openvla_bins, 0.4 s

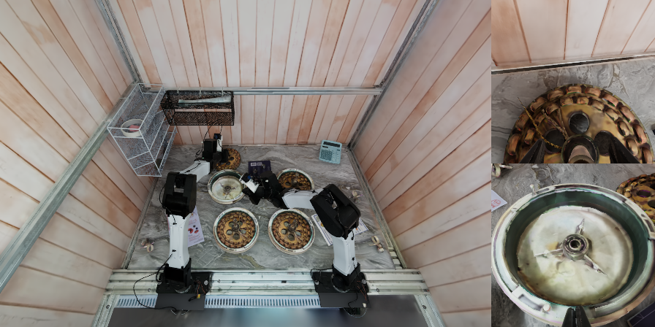R -5 136 976, -74 4 67, 47 -68 56, 0. L -125 -60 1106, 25 -26 93, 97 7 -24, 49. Camera 907, -2 -64 -77

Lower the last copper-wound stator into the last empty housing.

128 128 128 128 128 128 0 127 128 128 129 128 127 22
